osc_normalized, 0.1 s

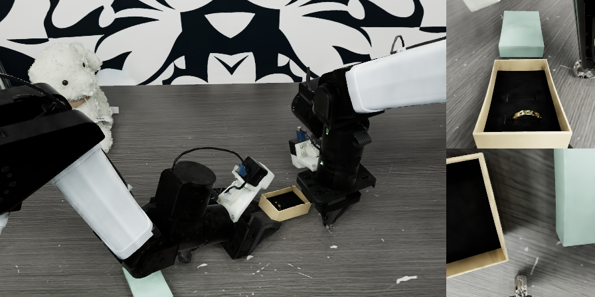R 307 -167 31, -1 -1 -100, 42 -91 1, 7. L 315 -62 19, 49 -76 -42, -84 -55 0, 46. Camera -138 -25 570, 75 5 -66, 3 -100 -4

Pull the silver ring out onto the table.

[0.000, 0.002, 0.000, 0.000, 0.000, 0.000, -0.07, 0.000, 0.000, -0.003, 0.000, 0.000, 0.000, -0.67]
